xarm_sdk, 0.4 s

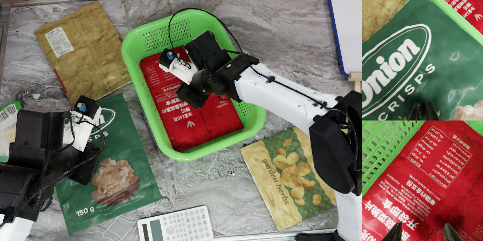R 412 23 44, 29 42 -86, 83 -56 0, 44. L 233 234 174, 43 -20 -88, -46 -89 -2, 5. Camera 41 54 835, 34 -1 -94, -8 -100 -1
right.set_servo_cartesian([412.1, 23.5, 44.2, 179.7, -30.3, 56.2])
right.set_gripper_position(425)
left.set_servo_cartesian([233.3, 233.8, 173.6, -178.7, -28.5, -28.0])
left.set_gripper_position(51)

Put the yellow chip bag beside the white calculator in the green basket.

right.set_servo_cartesian([381.7, -18.0, 148.4, 180.3, -29.8, 52.8])
right.set_gripper_position(428)
left.set_servo_cartesian([230.6, 233.0, 184.9, -179.1, -28.7, -27.4])
left.set_gripper_position(0)
